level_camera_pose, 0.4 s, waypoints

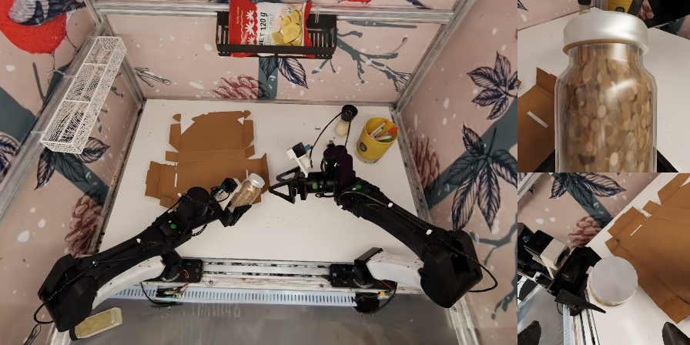R 61 714 371, -94 30 12, 30 63 72, 90. L -43 794 356, 77 38 51, 58 -8 -81, 62. Camera 929, 1 87 50, 100 -1 0
R515679343406530512530563572090 L489698339577538551558492419062

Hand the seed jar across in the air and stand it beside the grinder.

R515680343406532513531563572091 L491690340581528552555494417021
